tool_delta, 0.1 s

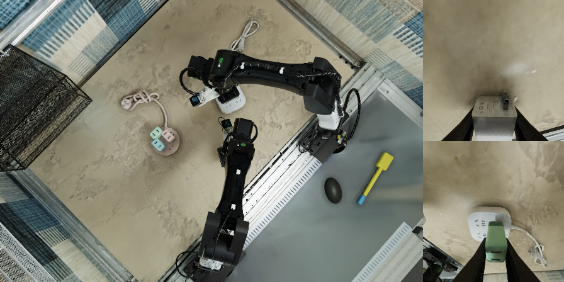R 40 928 241, 4 100 -1, -44 2 90, 26. L 75 992 29, 0 100 -1, 96 1 27, 54. Camera 1011, 0 100 8, 100 0 0

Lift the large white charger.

R499499496501500499474 L500500500500500500459
